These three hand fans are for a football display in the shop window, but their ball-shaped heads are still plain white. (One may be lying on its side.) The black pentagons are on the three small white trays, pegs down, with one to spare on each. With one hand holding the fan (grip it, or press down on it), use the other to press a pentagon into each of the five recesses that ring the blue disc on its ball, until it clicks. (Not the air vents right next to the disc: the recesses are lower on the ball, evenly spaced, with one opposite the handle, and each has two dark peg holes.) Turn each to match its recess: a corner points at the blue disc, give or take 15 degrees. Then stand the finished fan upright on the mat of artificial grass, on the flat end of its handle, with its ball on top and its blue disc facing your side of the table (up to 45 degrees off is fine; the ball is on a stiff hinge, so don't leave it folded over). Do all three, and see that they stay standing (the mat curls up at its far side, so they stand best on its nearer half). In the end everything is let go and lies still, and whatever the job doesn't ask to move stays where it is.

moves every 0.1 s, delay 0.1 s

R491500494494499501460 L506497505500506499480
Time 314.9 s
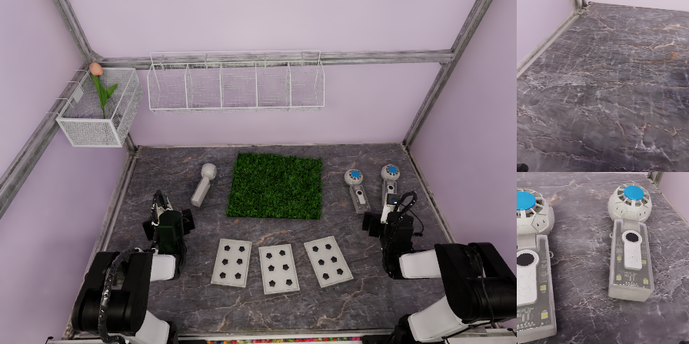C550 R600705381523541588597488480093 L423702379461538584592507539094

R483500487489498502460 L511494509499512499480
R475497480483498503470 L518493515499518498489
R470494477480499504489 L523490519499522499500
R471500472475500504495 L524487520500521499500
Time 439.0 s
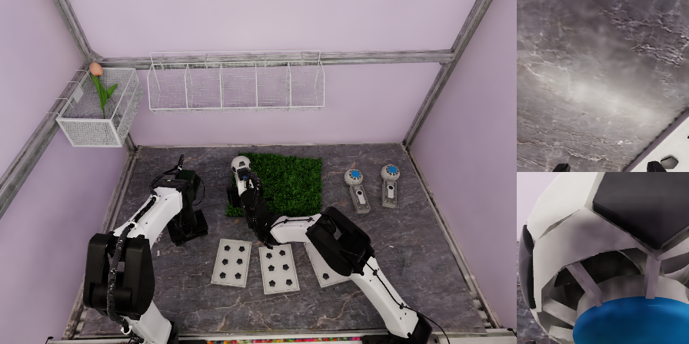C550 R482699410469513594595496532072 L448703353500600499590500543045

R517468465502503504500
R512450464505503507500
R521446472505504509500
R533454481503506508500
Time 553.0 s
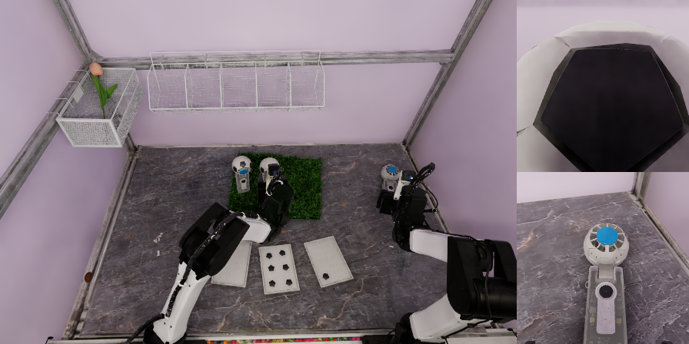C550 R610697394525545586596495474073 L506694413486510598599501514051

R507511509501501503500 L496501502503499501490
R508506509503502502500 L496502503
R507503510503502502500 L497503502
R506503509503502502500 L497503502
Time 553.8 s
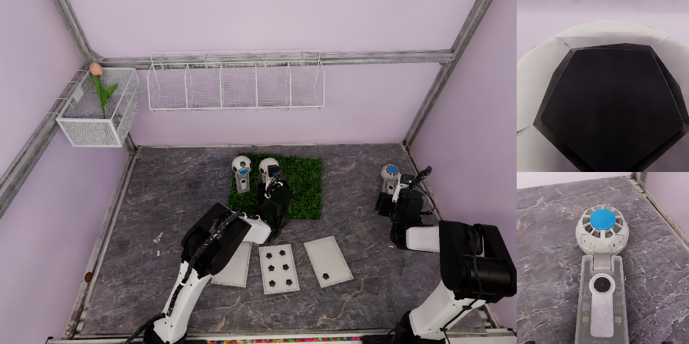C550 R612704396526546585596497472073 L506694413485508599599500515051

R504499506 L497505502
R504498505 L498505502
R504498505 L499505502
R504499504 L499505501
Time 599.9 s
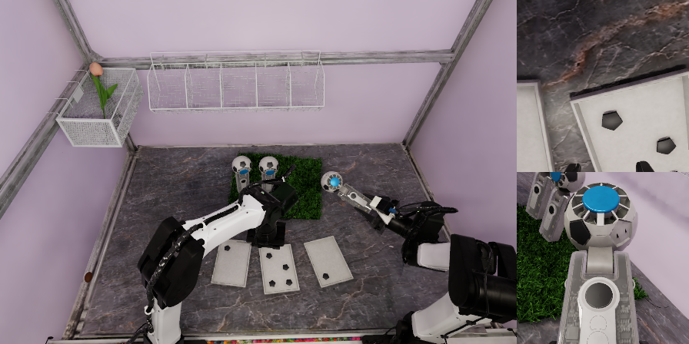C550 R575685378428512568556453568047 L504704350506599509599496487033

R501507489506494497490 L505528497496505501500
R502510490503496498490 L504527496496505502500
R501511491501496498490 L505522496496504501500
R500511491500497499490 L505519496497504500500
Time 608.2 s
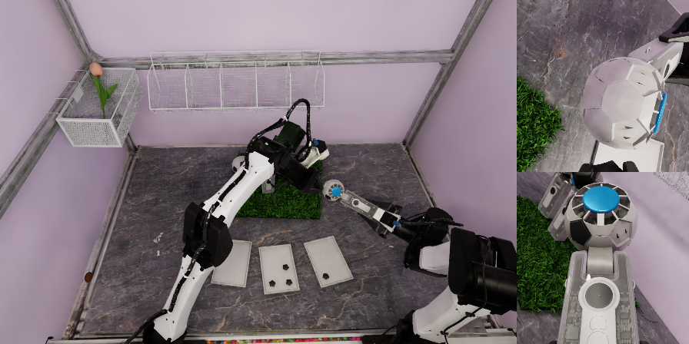C550 R577687375424508564548440564047 L542674381570571501548454425018

L507478502505501494500
L505482501504501495500
L502488500502500497500
L500493499
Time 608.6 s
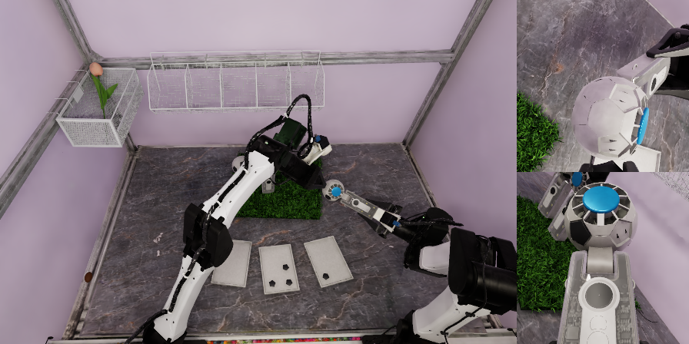C550 R577687375424508564548440564046 L545671382573568504546455423018

L499494498
L499494498
L498495498
L498495498
L498495498
L498496498
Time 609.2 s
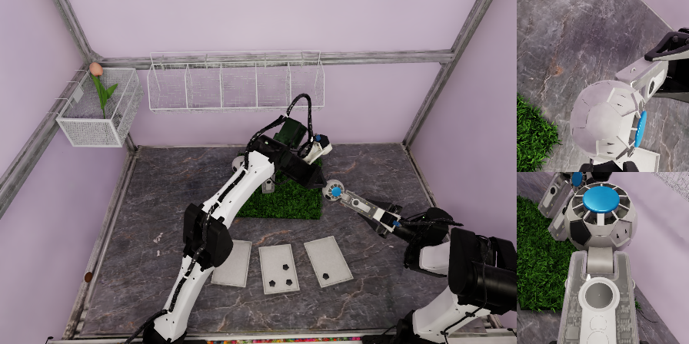C550 R577687375424508564548440564046 L545670382574567504545455423018

L499499499
hold
L500503500
L500503500
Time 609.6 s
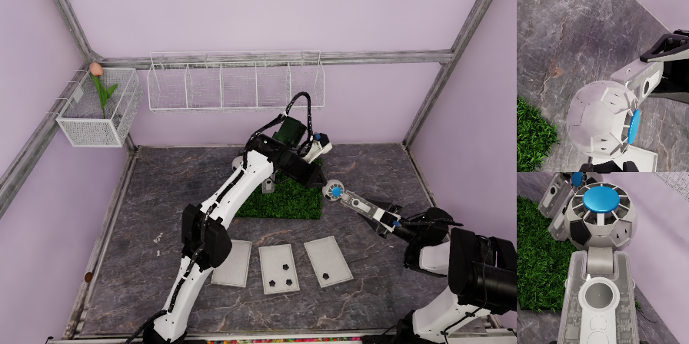C550 R577687375424508564548440564046 L544669382574567504545455423018

L500503500
L500502500
hold
hold
hold
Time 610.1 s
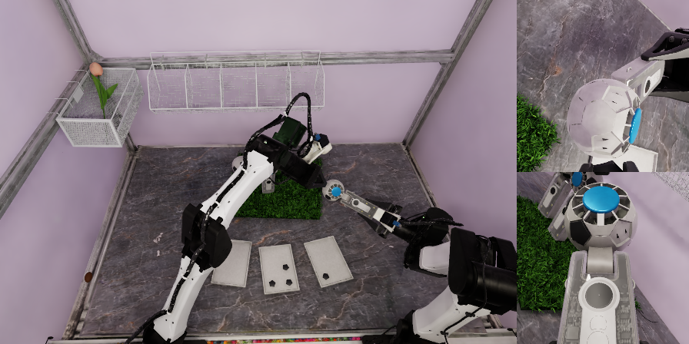C550 R577687375424508564548440564046 L544669382574567504545455423018

hold
L502503500
L503504499
L505505499
L506504500
L506501502
L503501503
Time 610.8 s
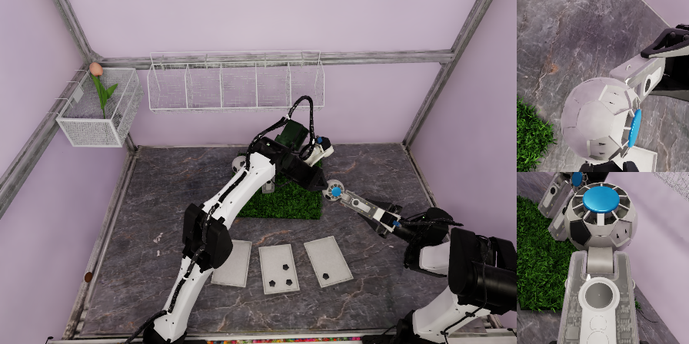C550 R577687375424508564548440564046 L546671380574567503545454423018

L501501504
L500502504
L500502504
L500502504
L500502503
L500502503
L500502503
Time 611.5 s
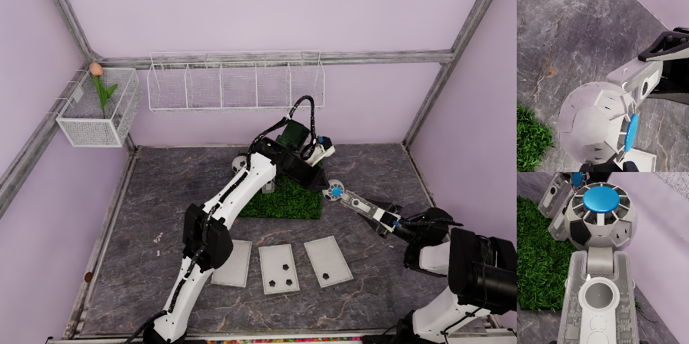C550 R577687375424508564548440564046 L547671381574567503545454423018

L500502503
L500502502
L500502502
L500502501
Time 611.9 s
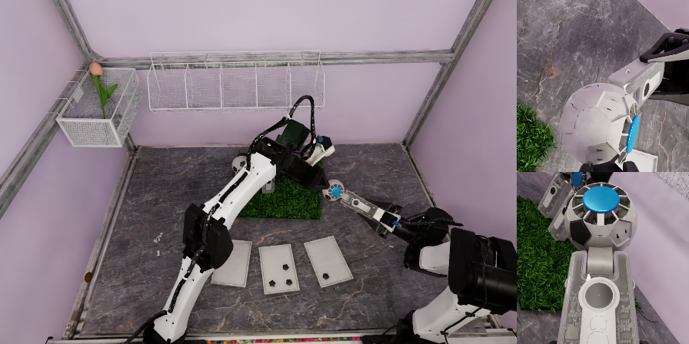C550 R577687375424508564548440564046 L546671381574567504545455423018

L500502501
L500502501
L500502501
L500502501
L500502501
L500502501
L500502501
L499503502
L497504503
L500504501
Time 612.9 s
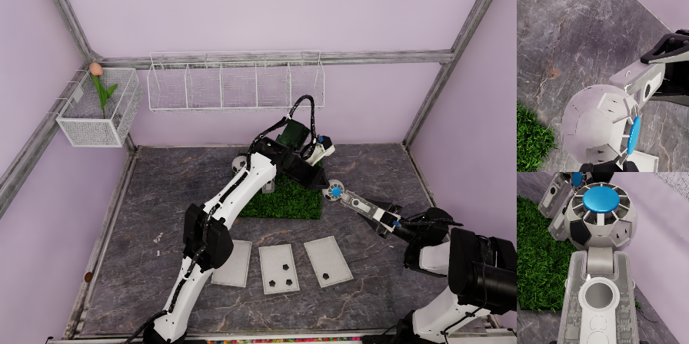C550 R577687375424508564548440564046 L547671381574567504545455423018

L502503499
L503503499
L504504499
L504505500
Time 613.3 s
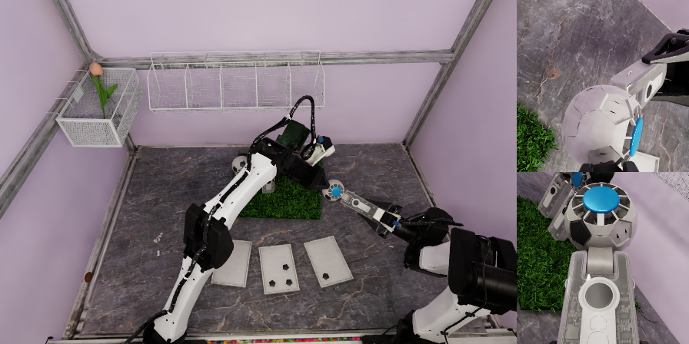C550 R577687375424508564548440564046 L547671382574567504545455423018

L504506500
L506507500
L508508499
L510510499
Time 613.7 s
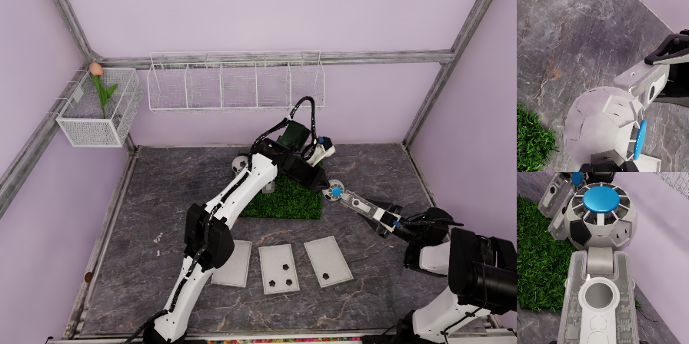C550 R577687375424508565548441564047 L548672382574567504545455423018

L511510500
L509510499
R498499500 L508509497
R498498499 L505509496
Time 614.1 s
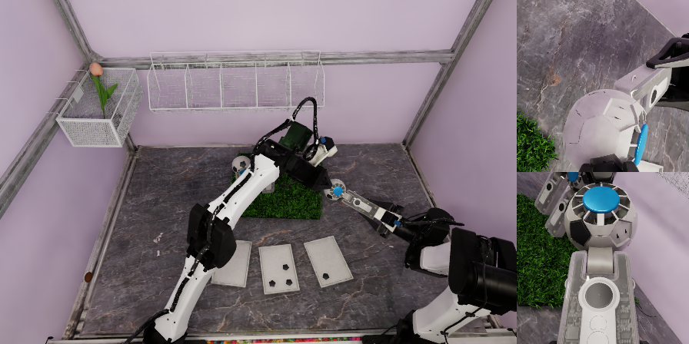C550 R578687375425509566549441564047 L549673383575566505545455423018

R498498499 L505509496
R497498499 L505509496
R498499499 L500506497
R498499499 L496503498
R498499500 L494499498
R499499500 L493498497
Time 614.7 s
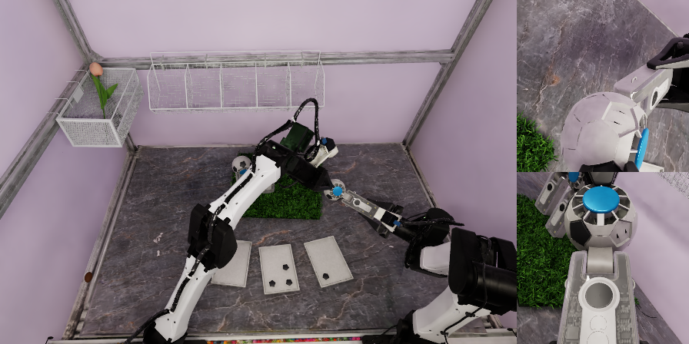C550 R578687375425509566549441564047 L550674383574567505546455423018

R499499500 L493498497
R499499499 L493498497
R499499500 L493498497
L493498497
L494498496
R499498500 L495497495
R499497500 L496497495
R500497500 L497497496
R501498501 L498497497
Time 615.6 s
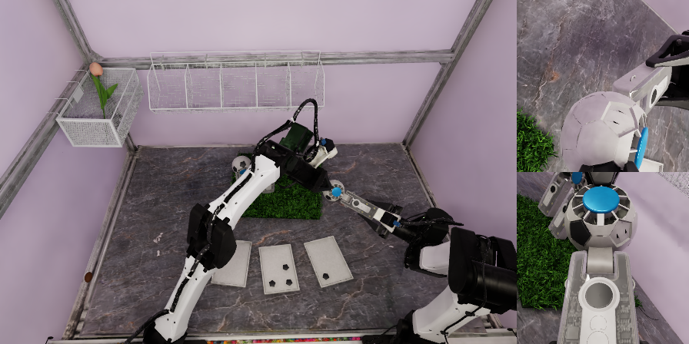C550 R577687374424509564548441565047 L549674382574567504545455423018

R502498501 L499497499
R502498502
R502499502
R502499502
R502499502
R502499502
R502499502
R502499502
R502499502 L500498500500500500527
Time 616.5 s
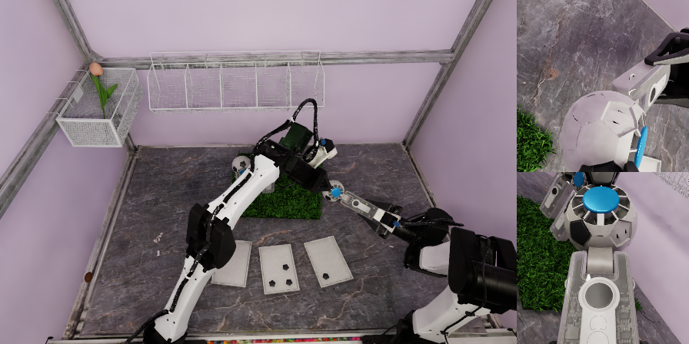C550 R577687374423508564548441565047 L548673381574567504545455423018

R503500502 L499498500501500500527
R502500501 L495493501501500499516
R502501501 L492488503
R501502501 L487482503
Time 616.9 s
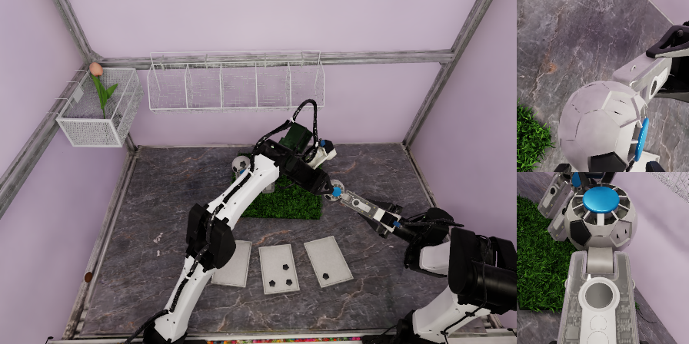C550 R577686375424508565548439564047 L547674380572569502546454424044

R501502500 L484476502503500498500
R501502500 L479469497504500498500
R500502500 L476465494504501498500
R500502500 L471468487504501499500
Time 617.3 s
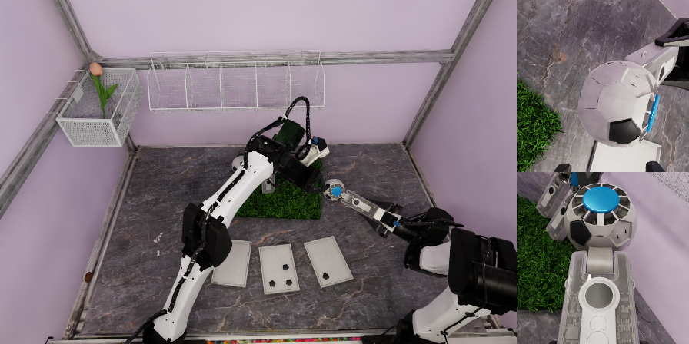C550 R577686375424508565548439563047 L541671381571570503548454425044

R499502500 L468477483503501500500
R499500500503502495490 L472497475501501503500
R497497501508504490490 L479508472501501504500
R498497501509504490490 L489510480503501503500
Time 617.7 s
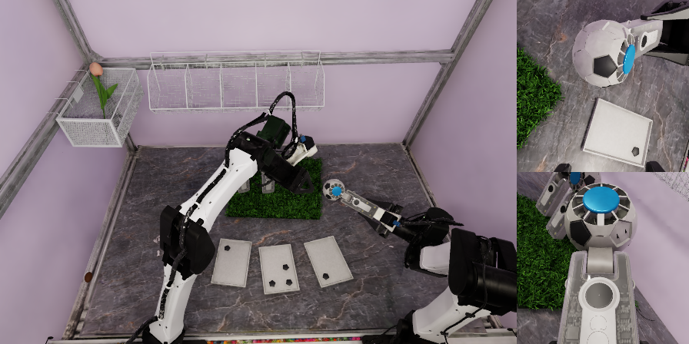C550 R577686375425509566548438563047 L530666373569572502549455426044

R497498500511505488490 L493514484505499504500
R499502500511506486490 L496518484507499505500
R499504499509505488490 L497515486506499504500
R499502498510506487490 L497516487506498505500
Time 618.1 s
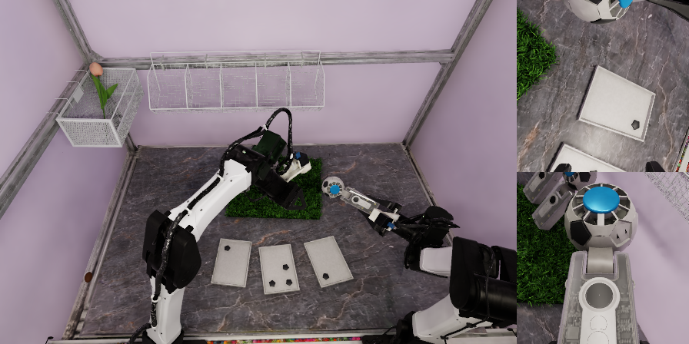C550 R577683376429509570543426552047 L525673364564577499552456427044

R500503498511507485490 L496519488507497506500
R499504497509505487490 L497517489506497506500
R500502498511506486490 L498520487505496508489
R501503498511507485490 L498522488505495509489
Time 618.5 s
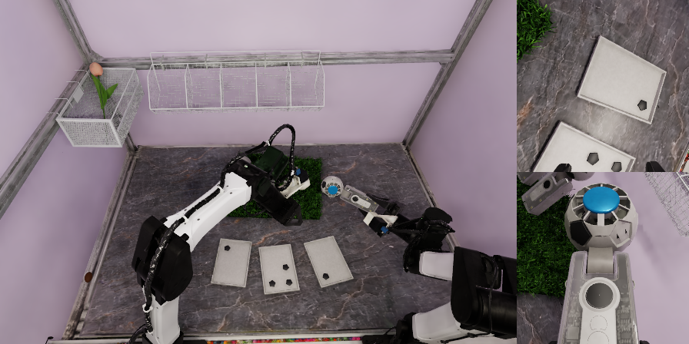C550 R577681376435510576535415540047 L523680357556583499555462426039

R501504497509506487490 L497520490504495508493
R501501497510506485490 L496523489504495510500
R503500498512507483490 L496526489504495511500
R501502497509505486490 L497521492504495509500
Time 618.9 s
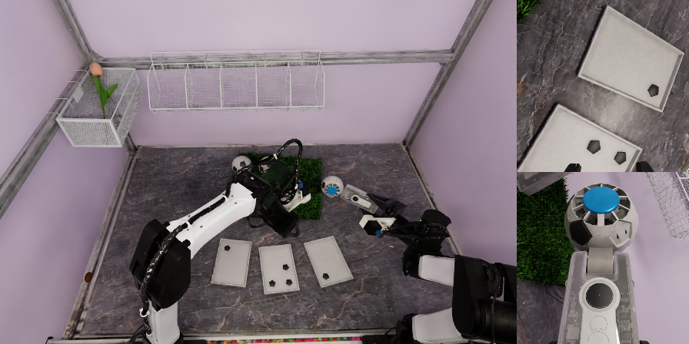C550 R577680376440510580526409531047 L521687351548588499560467427033

R502502497509506484490 L497524490504495511500
R503502497510507482490 L496527491504494513500
R503501495512508480490 L495534488503494516500
R505501495513509478490 L494538487502494518500
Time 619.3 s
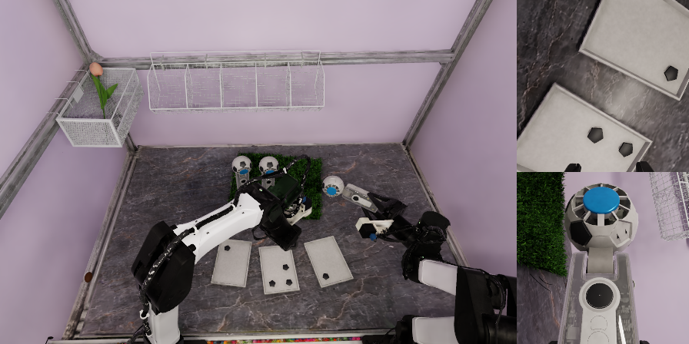C550 R577679375447510584513403520047 L520694345537593500564475427033

R506502495513509478490 L493542490501493519500
R507501496512509478490 L491545491500493520500
R506501497509508482490 L490540494500493517500
R505501497507506485490 L491535496500494515500
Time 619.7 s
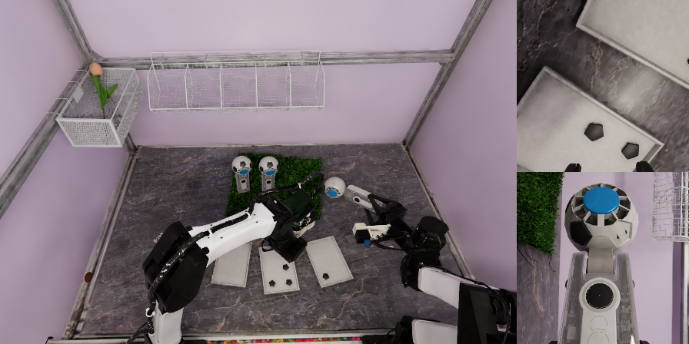C550 R578678374455509589495400508047 L520703341523597502569485429033

R504502497506505488490 L492530499501495512500
R503504497505504490490 L493529500501495511500
R502504497504503492490 L494526500500496510500
R501502497504503493490 L495524500501497509500
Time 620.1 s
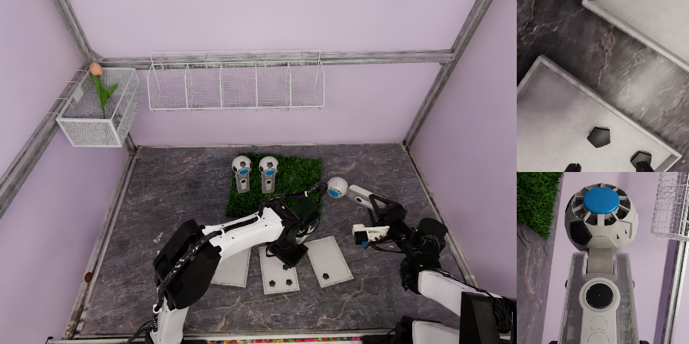C550 R579678374460509591485401504047 L519709340514599502572491431033

R501499497504502493490 L496522500501497508500
R500499497504502494490 L497520500501497507500
R501500497504502494490 L497519500501497507500
R500501497503502494490 L497519500501497507500
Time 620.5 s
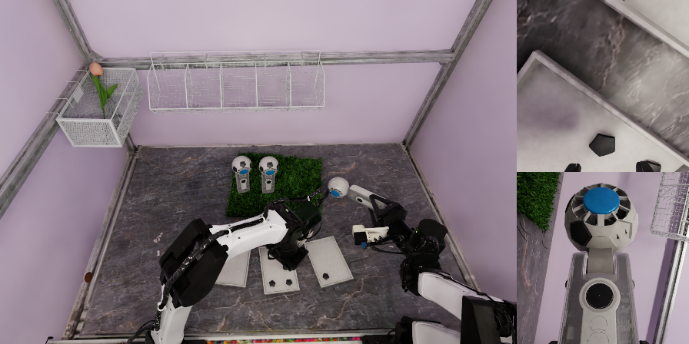C550 R580677373462509592480402502047 L518712340510600501573494432033

R500502497503501495490 L498516501501498506500
R500501497503501497490 L499512501501498505500
R500502497502500498490 L499509502502498504500
R499501497 L499508502502498503500
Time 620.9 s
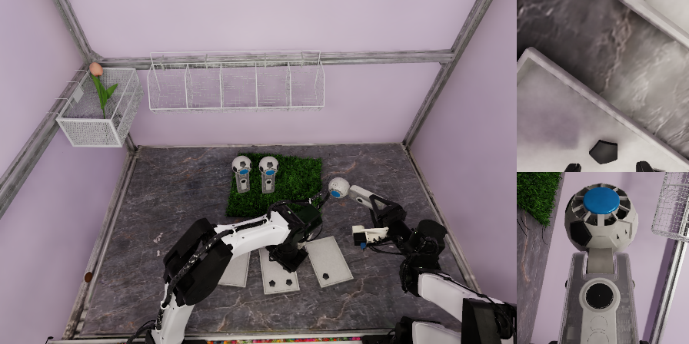C550 R580678373464510593478403501047 L518715340507600501573495432033

R499500498502500498490 L499508502502498503500
R499499498503500498490 L499509501502498503500
R499497499503500499490 L499508501501499503500
R499496500 L500507501
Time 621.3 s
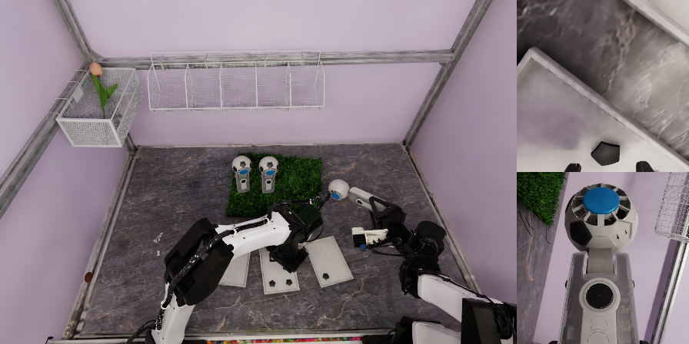C550 R580679372464510593476403501047 L518715340505600501574497433033

R500496501 L500503502
R500498501 L501500502
L502499502
L502499501
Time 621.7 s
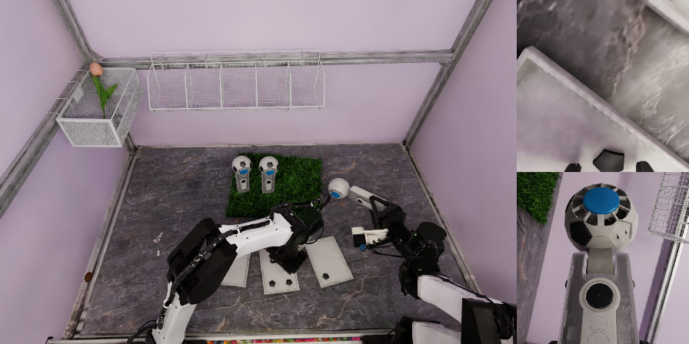C550 R580677372464508593476403499047 L517717340503600502574499433033

L501499501
hold
hold
hold
hold
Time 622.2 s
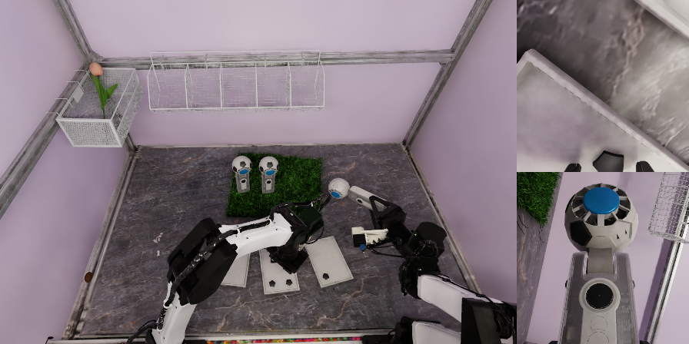C550 R580677373464508593476403499047 L518717340504600502574499433033

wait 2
L500503500499501501500
L499507499499503502500
L497512498498503503500
L495517497497503504500
L494518496497502505500
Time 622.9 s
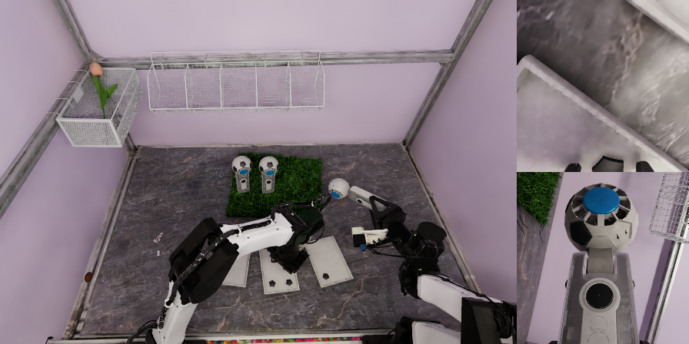C550 R580678373464508593476403499047 L518718340503600502574499433033

L494517496497501505500
L494514496497501504500
L494514496497501504500
L495513497498501503492
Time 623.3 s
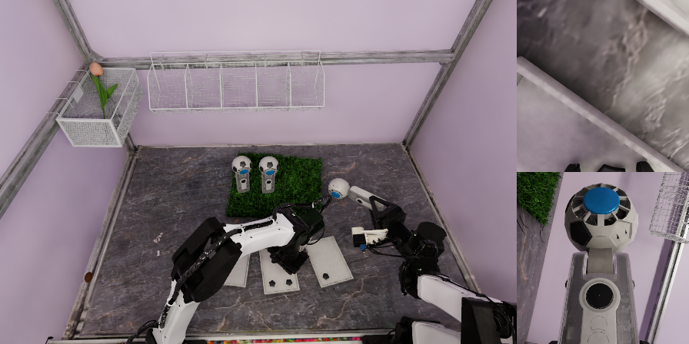C550 R580678373464508593476403499047 L518719340502600501574499432033

L495511497498501503492
L496510497498501502491
L496510496498501502495
L496509496498501502494
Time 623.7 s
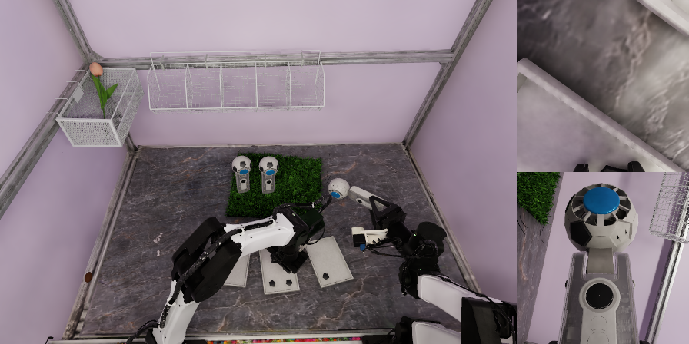C550 R580678373464508593476403499047 L518719340501600501574500432021

L496509496498501502500
L495509496497501502493
L495509496497501502494
L495509496497501502495
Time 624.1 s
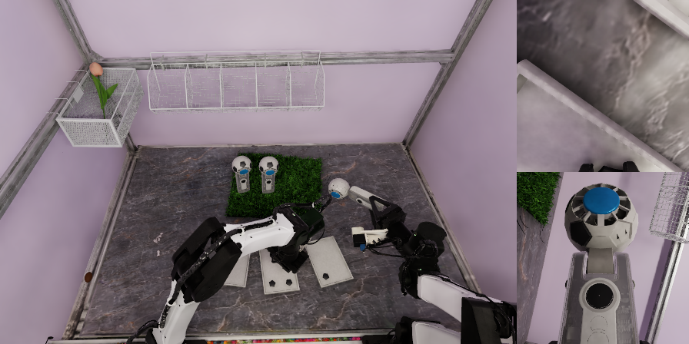C550 R580678373464508593476403499047 L518719340502600501573500432018

L496509495498501502495
L496509495498501502505
L497503496498501502500
L497497497498501502500
L497487498497498501500
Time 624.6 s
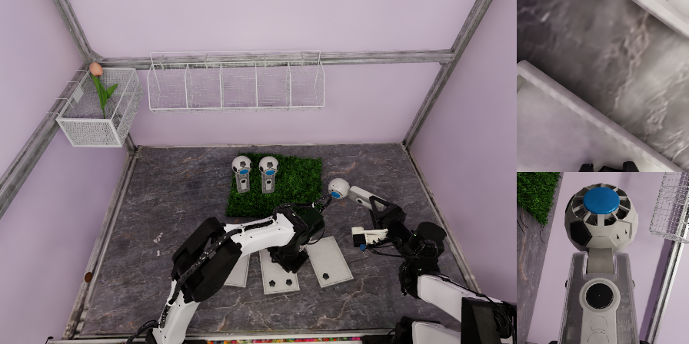C550 R580678373464508593476403499047 L518719340502600501573500432018

L496478499496495500500
L498467500495488496500
L501457504495482493500
L505451509495477489500
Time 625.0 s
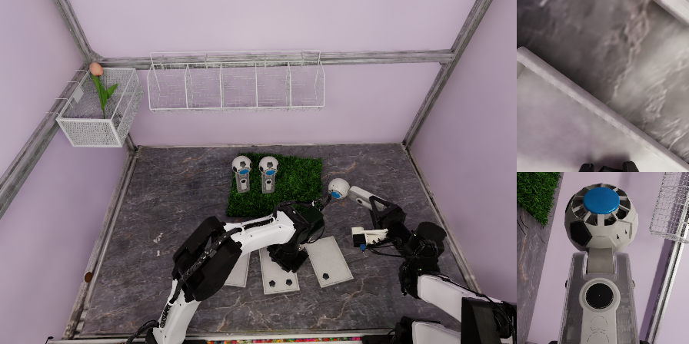C550 R580678373464508593476403499047 L517718340501600497575497434018

L507446512495475488500
L509443513495474487500
L510441513495473486500
L511443513495473486500
